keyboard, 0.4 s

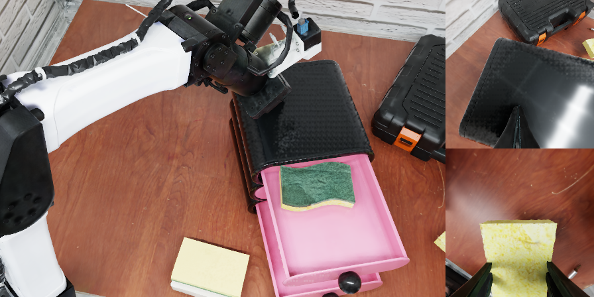R 423 702 248, -12 99 11, 79 3 61, 64. L 94 566 459, 56 79 27, 44 0 -90, 0. Camera 766, 1 84 54, 100 -1 0

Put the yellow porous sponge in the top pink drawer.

R> x40
